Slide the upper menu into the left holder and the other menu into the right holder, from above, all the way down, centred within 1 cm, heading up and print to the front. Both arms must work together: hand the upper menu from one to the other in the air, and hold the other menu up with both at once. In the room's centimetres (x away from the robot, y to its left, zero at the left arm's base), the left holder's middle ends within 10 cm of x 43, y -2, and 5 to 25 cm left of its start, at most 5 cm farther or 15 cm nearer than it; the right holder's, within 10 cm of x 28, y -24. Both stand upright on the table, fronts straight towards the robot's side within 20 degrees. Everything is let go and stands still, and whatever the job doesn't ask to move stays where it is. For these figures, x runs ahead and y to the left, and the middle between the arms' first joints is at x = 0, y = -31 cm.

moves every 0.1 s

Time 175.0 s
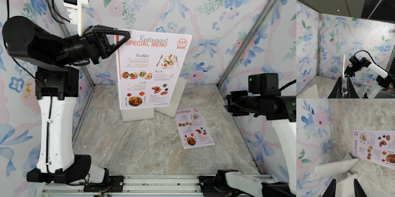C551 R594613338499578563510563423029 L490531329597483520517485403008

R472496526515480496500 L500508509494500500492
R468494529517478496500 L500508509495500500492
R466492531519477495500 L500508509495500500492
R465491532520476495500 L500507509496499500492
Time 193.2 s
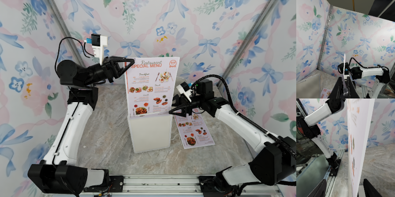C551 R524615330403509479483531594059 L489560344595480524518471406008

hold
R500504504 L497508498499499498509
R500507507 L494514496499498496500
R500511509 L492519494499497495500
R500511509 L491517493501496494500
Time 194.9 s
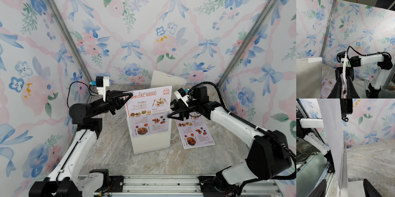C551 R524627331403509478482532593059 L485593332593480530523470408009

R501501497 L505536492494508517500
R501500498 L504531493494508515500
R501498498 L504525493495507513500
R500497498 L503519493497507511500
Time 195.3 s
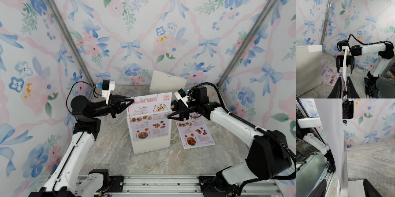C551 R524628331403509478482532593059 L486601331596495526523468408009

R500497498 L502517493498506510500
R500497499 L502517493498506509500
R501498499 L502515493498506508500
L502515492498506508500
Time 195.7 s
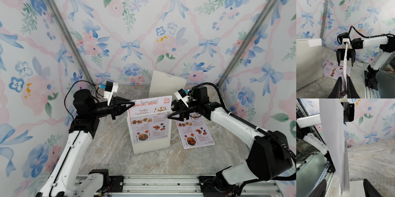C551 R524627331403509478482531593059 L486605329597504524524469408009

L502516493497506507500
L502520493496506508500
L502523493495506508500
L502524492494505508500
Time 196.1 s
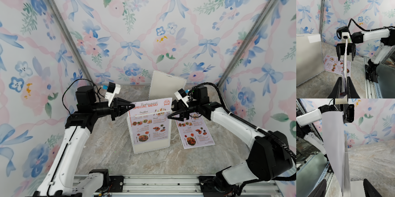C551 R524627330403509478482531593059 L486607328597511520523472407009

L503524492494505507500
L503523492494504507500
L502519495495503506500
L502517496495502506500
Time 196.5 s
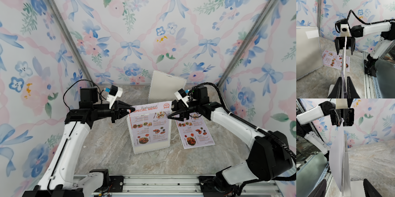C551 R524627330403509478482531593059 L486612326597517517522471407009

L502516496496502506500
L502516497495502506500
L502516498495502506500
L502513499496502505500
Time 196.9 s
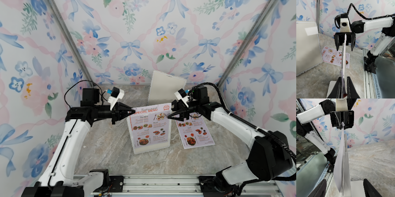C551 R524627330403509478482531593059 L486615325596521516522470407009

L502509499497502503500
L502505499498501502521
L502503500498501501521
L502501500498502500512
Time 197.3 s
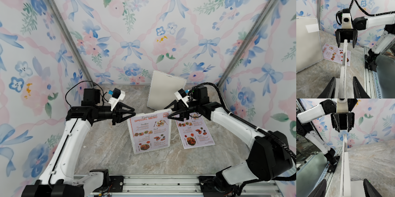C551 R524627330403509478482531593059 L486617326596525516524469408029

L503500499
L503498499
L502496499
L501496499
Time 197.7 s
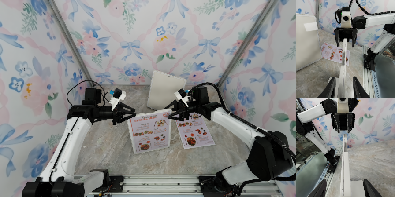C551 R524627330403509478482531593059 L487618325596525515522468408029

L501497500
hold
hold
L500498499
L500498499
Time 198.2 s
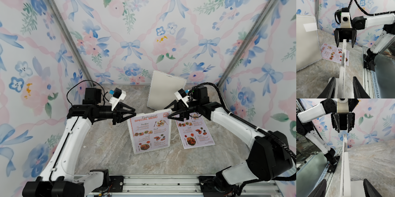C551 R524627330403509478482531593059 L487617325596525514522468408029

hold
hold
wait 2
L498494500502497501500
L497487499504495502500
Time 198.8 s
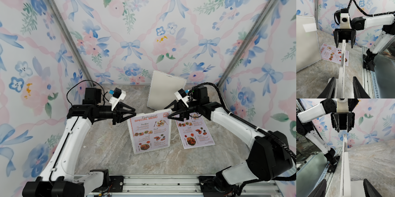C551 R524627330403509478482531593059 L487617325596524514521468408029

R500500500500500500460 L497475491508492503540
R500500500500500500460 L498466482512489504540
R500500500500500500460 L498468482512489504522
R500495500500500500479 L500470480511488504500
